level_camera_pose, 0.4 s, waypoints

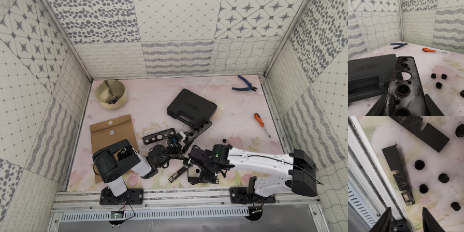R 128 880 215, -5 100 1, 32 1 95, 41. L 46 847 377, 75 7 65, 65 5 -76, 49. Camera 977, -2 86 51, 100 2 0
R532720304495600501532501595041 L512712344575507565565505424049

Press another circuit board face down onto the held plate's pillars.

R530732302492600502505499600042 L512712344575507566565505424025
